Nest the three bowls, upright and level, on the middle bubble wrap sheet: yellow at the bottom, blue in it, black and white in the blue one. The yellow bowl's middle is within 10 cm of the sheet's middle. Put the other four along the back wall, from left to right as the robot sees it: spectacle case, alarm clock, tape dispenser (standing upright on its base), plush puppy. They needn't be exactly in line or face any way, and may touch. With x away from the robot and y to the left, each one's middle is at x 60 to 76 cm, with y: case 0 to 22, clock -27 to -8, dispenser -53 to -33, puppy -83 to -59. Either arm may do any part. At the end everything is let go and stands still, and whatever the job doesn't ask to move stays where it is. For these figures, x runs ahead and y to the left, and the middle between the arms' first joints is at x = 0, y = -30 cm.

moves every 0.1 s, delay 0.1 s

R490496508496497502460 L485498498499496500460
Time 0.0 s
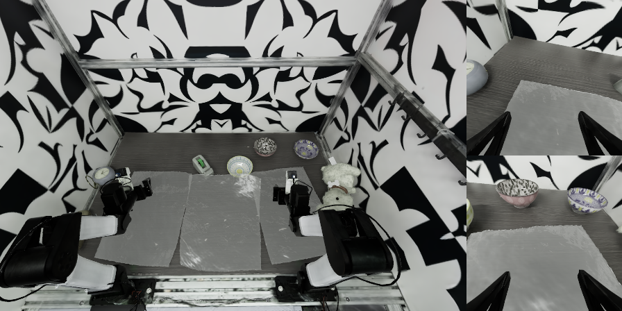C551 R560690360505549587600493499088 L397684363490542590598490515089

R481493516492494505460 L470495497498492501460
R478489520491493506467 L465493497498491501461
R472485523490492508487 L461487498499491502481
R469489519487491508493 L460484500500491502490
R468491518485491508500 L460485499500491502500
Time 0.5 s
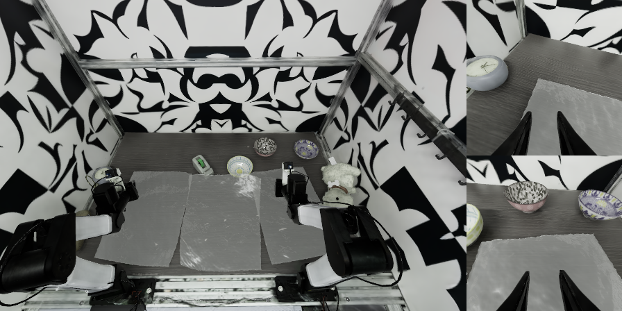C551 R554686367498556583600497505038 L386684361481546587596490527031

R467494517484490509500 L459486499499491502500
R467500515482490509500 L460486498498491502500
R468503513481490509500 L460486498499491502500
R466500513481490509500 L459486498499491502500
R466497513482490509500 L459487497498491502500
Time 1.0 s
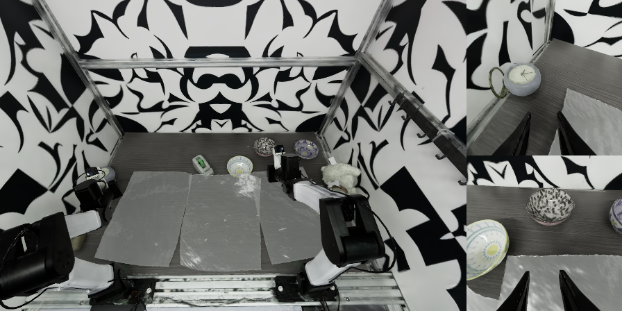C551 R543681378483566573598508516037 L368681360467547582591492541031

R468497511483490508500 L461489498498491502500
R476501504486492506500 L473493499498494501500
R480503501487493506500 L478498499497495501500
R481503500488494505500 L480500498496496501500
R481500504489495505500 L478497499497495501500
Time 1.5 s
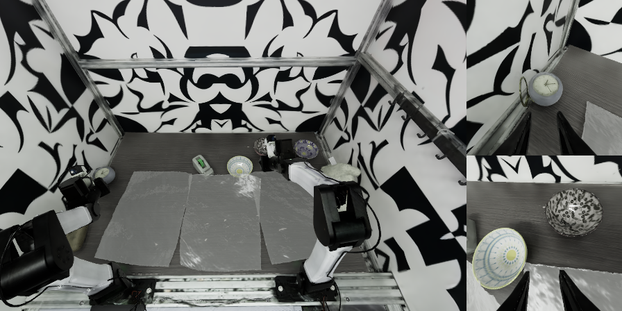C551 R535678384471574561596518524037 L356677359458548577586494550031

R482497504491495505500 L479495499498495501500
R484497502492496504500 L483496500498496501500
R487499501493496504500 L485498500498497501500
R488500501494497504500 L486498500498497502500
R488500501494497503500 L486497499499497502500
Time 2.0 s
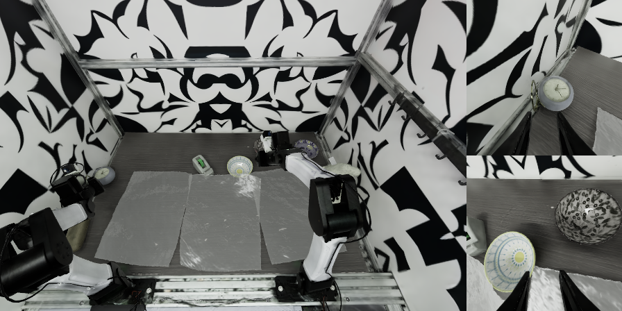C551 R531677387466577555594523526037 L350677358455549574584495554031

R488499502495497503500 L486496500499497502500
R488497502495497503500 L487496500499497502500
R490498501496497503500 L490496501499497501500
R492499499497498502500 L492497501
R493500498497498502500 L494497501
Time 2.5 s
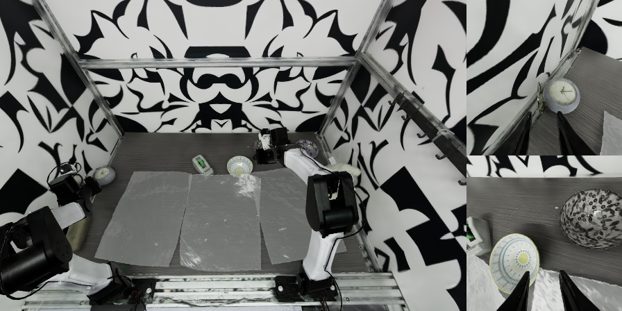C551 R529677388463578551593526527037 L348676358453550573582496556031

R494500499498499502500 L494497501
R494500499 L494497501
R494500500 L495497501
R495499500 L495497501
R496499500 L497499500
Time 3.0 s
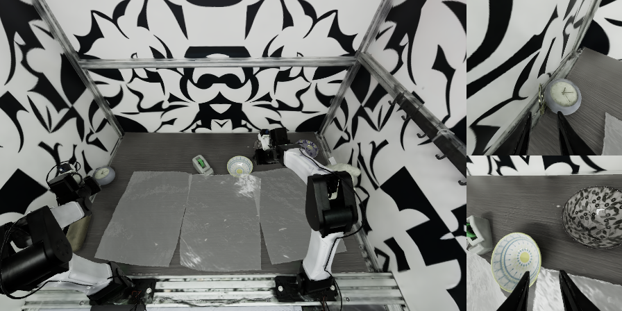C551 R528677388462578550592527528037 L347676358452550572582496557031

hold
hold
hold
hold
R495509502 L495509506500499501500
R491517504500499500500 L490516510500497500500
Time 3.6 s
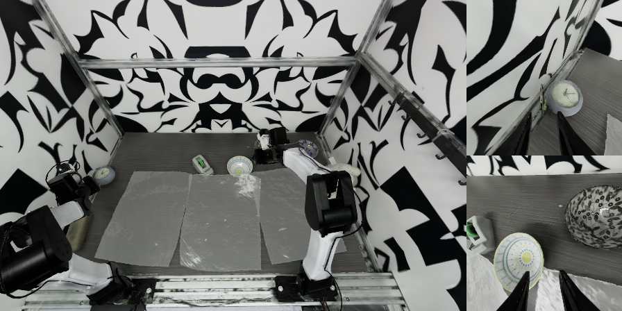C551 R527677388461578549592528527037 L346676358451550572581496558031

R488521505 L487519513500496501500
R490521505 L488512513502496501500
R494516505 L490503513505497502500
R497513505 L491498512506498502500
R499514503 L494498511505499502500
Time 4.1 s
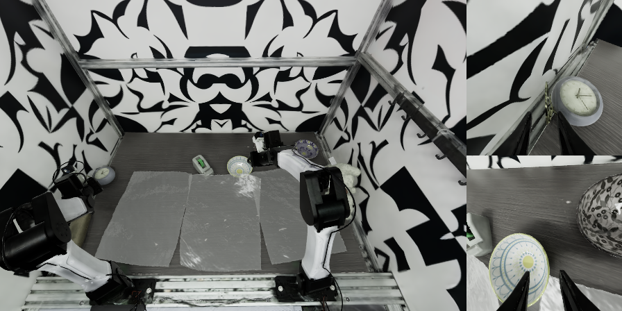C551 R522683389460578548591529529037 L342686361449553568579498561031

R500515502 L495499510504499502500
R501515501 L496499510504499501500
R501515501 L496500509504499501500
R501515500 L497500508504500501500
R502513500 L498499507504500501500
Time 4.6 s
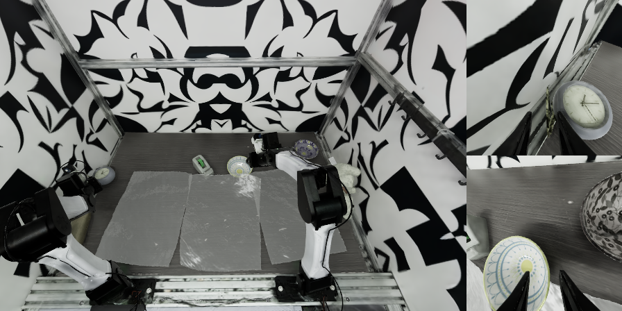C551 R521686390459578548591530529037 L340687364448552568579498562031

R502511499 L499497506504500501500
R503508499 L500495506504500500500
R504507499 L501494505503500500500
R504508499 L501495504503500500500
R504508498 L502496503
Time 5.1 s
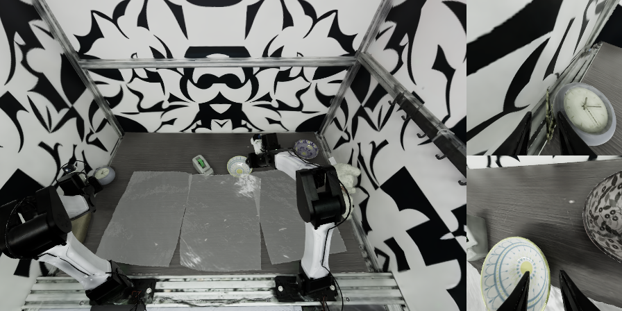C551 R521687391459578548591530529037 L339688364448551568579498562031

R504507499 L502497503
R503504500 L501497502
R502501501 L501498501
hold
hold
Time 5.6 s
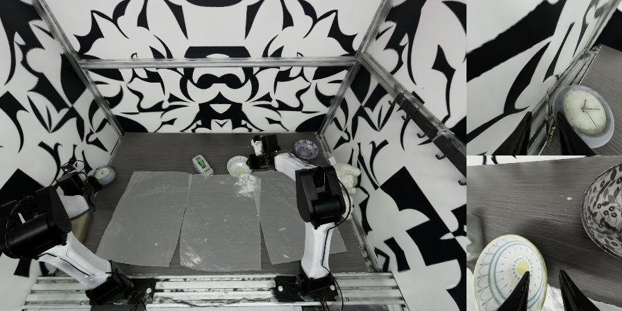C551 R522689390461578549592528528037 L339687365447550569578497562031

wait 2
L501502499
L501502499
L501502499
L501502499
L501502499
R500500500500500500463 L501502499499501500469
R500500500500500500463 L501502499499501500469
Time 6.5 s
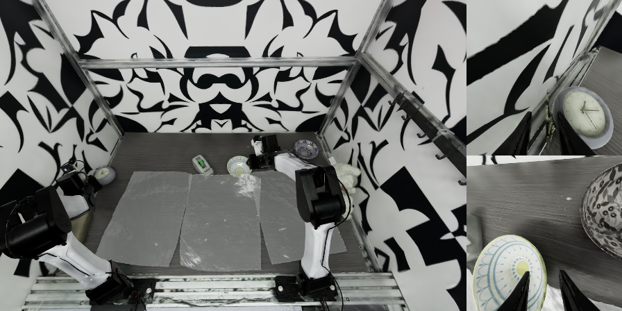C551 R522689390461578549592528528026 L339687365447549569578497562021

R500500500500500500485 L501501500500500500489
L501506496
L501506496497499499500
L501506496497499499500
R500491502 L503500496497499499498
R500482504 L505494496497499499498
R500467507 L508483496497499499498
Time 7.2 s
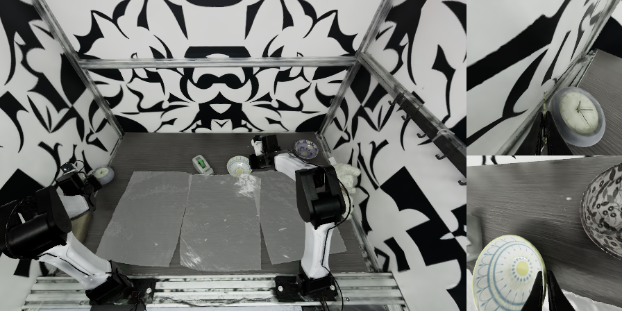C551 R522689390461578548592528528005 L339685366447548570578495562002

R500452511 L511473497
R499443515 L511466500
R498442515504499501496 L509460503502501502498
R499458508 L504461507505501503498
R499473503 L499462511508501504498
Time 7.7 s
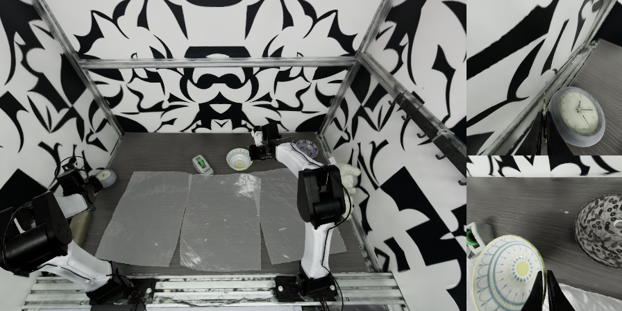C551 R521676394462579548592528528005 L344684362449557564578499563002

R500484500 L496464514510501505498
R499484502 L495463515511501505498
R499482505504499502496 L494462516511501505498
R498481507505499502496 L494462516511501505498
R497481507505499502496 L495464515511501505498
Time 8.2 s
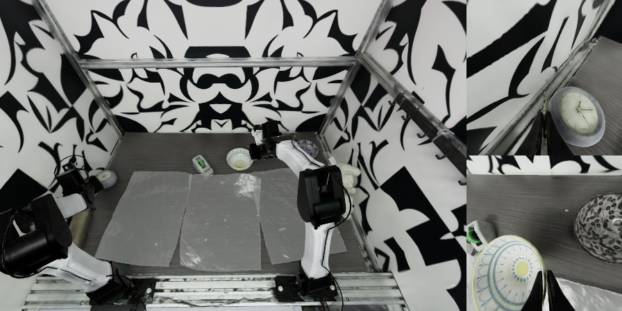C551 R522676392463581545592527527005 L344683361449558564577499563002

R497483506504499502496 L497472512509501504498
R498488503503499502496 L499484508506501503498
R498493500 L499494505503501501498
R499496499 L500499502
R499496499
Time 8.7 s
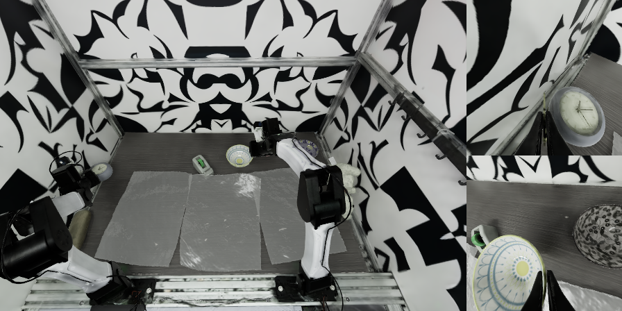C551 R521672394462579548592527529005 L343675364447550568578498563002

R500496499
R500496499
R501496500
R501497500
R501498500 L499502500
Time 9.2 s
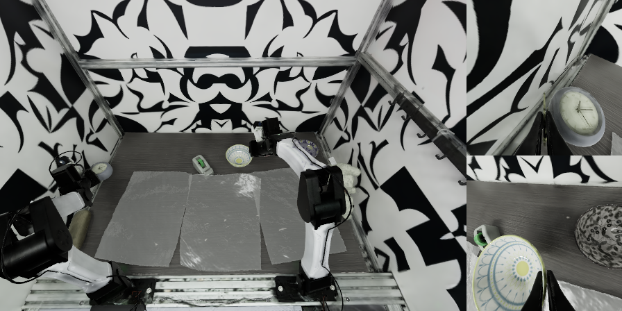C551 R521672394461579548591528529005 L343674365447549569578497562002

L499502500
L499502500
L499502499
R500502500 L499502499
L499502499
L500502500
L500502500
L500502500
L500502499
R496499491 L512502508499503500498
R492497482500499500496 L525502517499507500498
R489495477500498500496 L532502523499509500498
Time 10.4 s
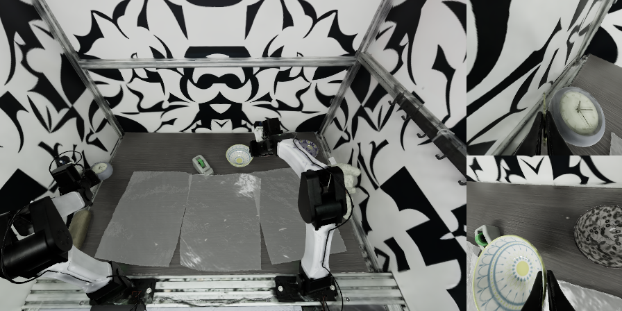C551 R521672393461579548591528529005 L344674366448549570579497561002

R487491477 L537503526499510499498
R483490477502498500496 L536504525499509499498
R484493477501498500496 L535504523499508499498
R485495476 L536504523498509500498
R487497477500500499496 L536504523498509500498
